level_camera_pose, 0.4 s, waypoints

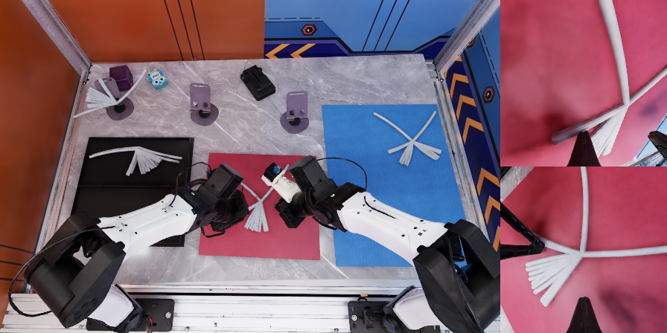R 56 819 238, -50 85 17, 64 23 73, 0. L -40 841 227, 42 90 14, 83 -44 34, 0. Camera 863, -2 92 40, 100 2 0
R514705310450585517564523573000 L490710307542590514583456534000

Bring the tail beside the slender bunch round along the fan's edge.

R508700321448584515561524575000 L489711306540590514583458535000
